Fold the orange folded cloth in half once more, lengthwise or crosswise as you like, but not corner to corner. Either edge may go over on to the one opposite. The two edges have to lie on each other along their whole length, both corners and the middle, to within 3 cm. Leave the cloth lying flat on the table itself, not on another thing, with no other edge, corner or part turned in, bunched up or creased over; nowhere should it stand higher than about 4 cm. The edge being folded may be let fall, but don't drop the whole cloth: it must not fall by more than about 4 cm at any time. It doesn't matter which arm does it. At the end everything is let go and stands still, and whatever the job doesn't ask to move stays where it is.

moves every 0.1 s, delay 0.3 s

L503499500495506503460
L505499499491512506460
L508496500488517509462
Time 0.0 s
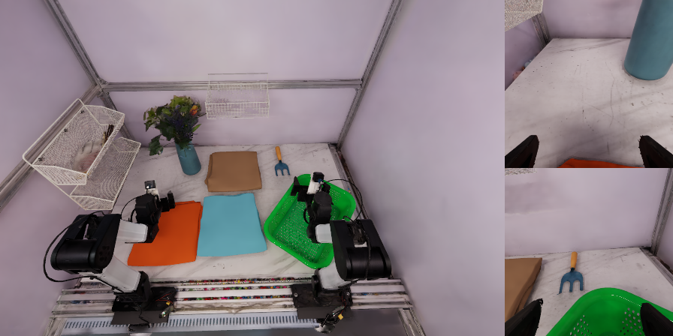C550 R555677384500509600600509499093 L397695378477539589597507522093

L509493501487519510482
L511497499484521511491
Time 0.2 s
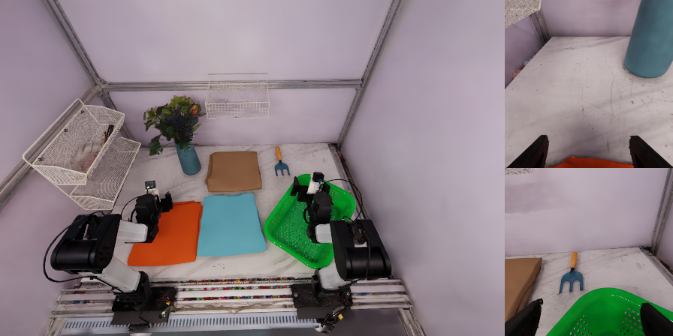C550 R555677384500509600600509499093 L397696378478541589598508520065

L512502496482522511500
L511504494481522512500
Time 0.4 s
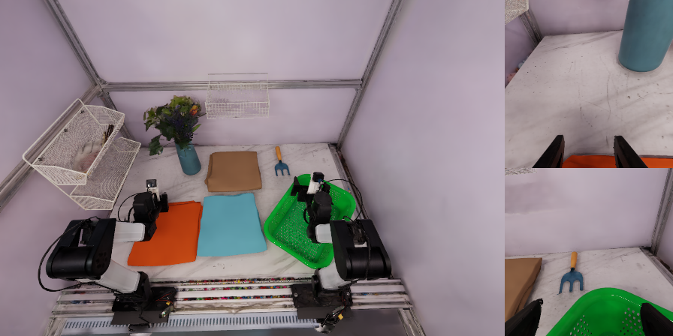C550 R555677384500509600600509499093 L398695378483544588598512513042

L511504493481523512500
L511503493481523512500
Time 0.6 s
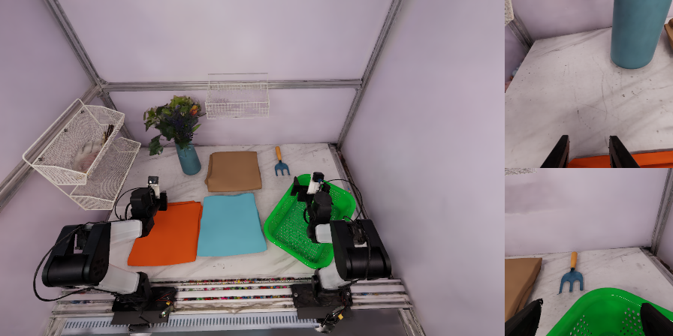C550 R555677384500509600600509499093 L399693379489549587598518503037

L511502492482523511500
L511501491482523511500
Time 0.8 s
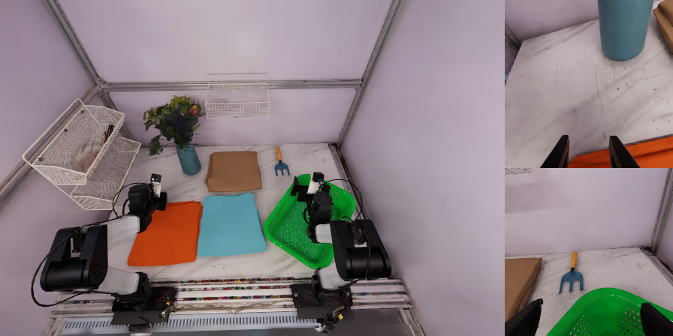C550 R555677384500509600600509499093 L400693379495555583597523491037

L511503490482523511500
L511505489481523511500
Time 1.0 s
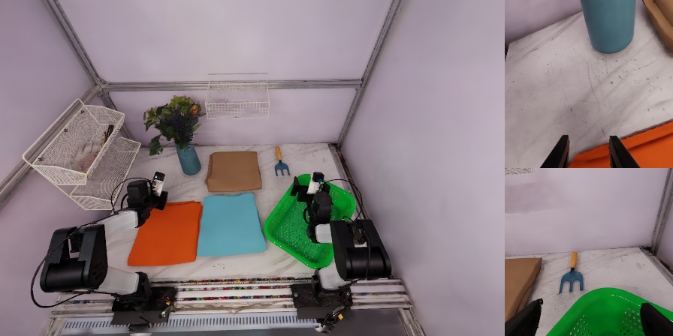C550 R555677384500509600600509499093 L401693379500562578594527479037

L510508488479522510500
L510509487479522510500
